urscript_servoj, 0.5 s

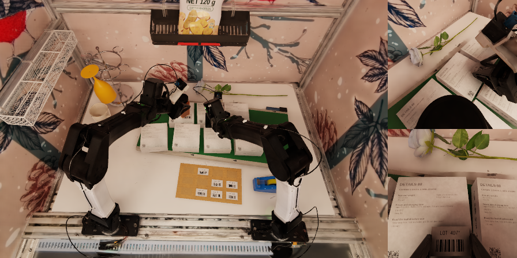R joints 34 114 72 -5 25 22, 458 -83 89, 74 -1 -68, 2 -100 3, 44. L joints -21 103 71 -3 26 17, 447 58 185, 54 -66 -52, -78 -63 0, 43. Camera -128 10 886, 54 1 -84, 3 -100 1
servoj([0.5912, 1.9902, 1.2652, -0.0859, 0.4332, 0.3775]) # right
rq_move(135) # right
servoj([-0.3591, 1.7955, 1.2412, -0.0459, 0.4492, 0.2904]) # left
rq_move(139) # left

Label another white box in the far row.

servoj([0.5920, 2.0210, 1.2696, -0.0478, 0.4030, 0.3661]) # right
rq_move(163) # right
servoj([-0.3578, 1.8043, 1.2509, -0.0454, 0.4439, 0.2694]) # left
rq_move(254) # left
